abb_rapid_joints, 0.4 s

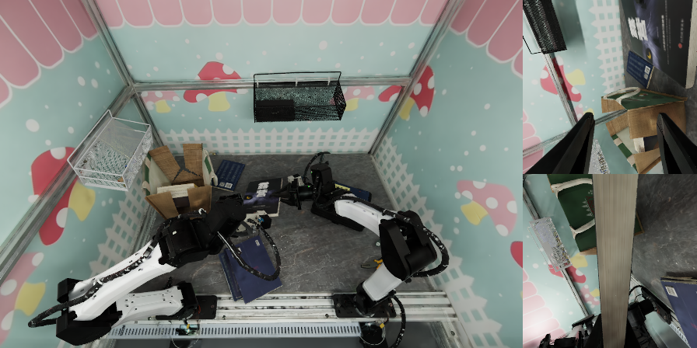R joints 23 95 60 5 -56 80, 330 -10 206, 10 95 -29, -31 -25 -92, 13. L joints -62 58 70 -50 -38 59, 221 118 320, 83 -22 -51, -51 6 -86, 55. Camera -129 47 890, 64 0 -77, -1 -100 0
T_ROB_R: MoveAbsJ [23.1,94.9,59.6,4.9,-56.5,79.8], vmax, fine, tool0;
T_ROB_R: g_MoveTo 12.8;
T_ROB_L: MoveAbsJ [-62.1,58.4,69.6,-50.4,-38.3,59.4], vmax, fine, tool0;
T_ROB_L: g_MoveTo 55.2;

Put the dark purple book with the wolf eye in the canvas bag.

T_ROB_R: MoveAbsJ [22.7,97.6,68.0,13.1,-50.5,92.0], vmax, fine, tool0;
T_ROB_R: g_MoveTo 0.0;
T_ROB_L: MoveAbsJ [-64.4,57.6,52.2,-14.8,-47.1,67.3], vmax, fine, tool0;
T_ROB_L: g_MoveTo 55.9;
